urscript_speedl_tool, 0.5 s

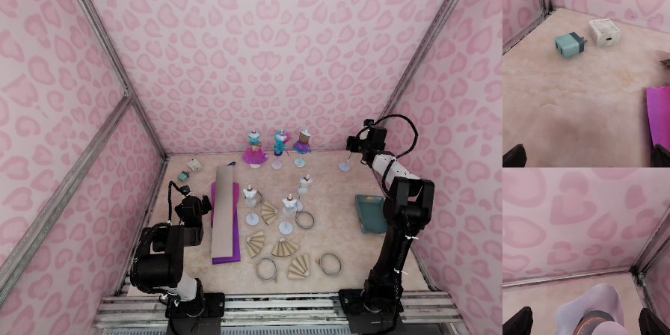R 491 697 738, 14 47 87, 99 0 -16, 80. L -277 804 485, -28 47 84, 93 -8 35, 93. Camera 878, -2 77 64, 100 2 0

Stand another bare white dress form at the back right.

speedl(in_tool([-0.005, 0.001, -0.058, 0.00, 0.00, 0.00]), a=5) # right
rq_move(36) # right
speedl(in_tool([0.000, 0.000, 0.000, 0.00, 0.00, 0.00]), a=5) # left
rq_move(0) # left
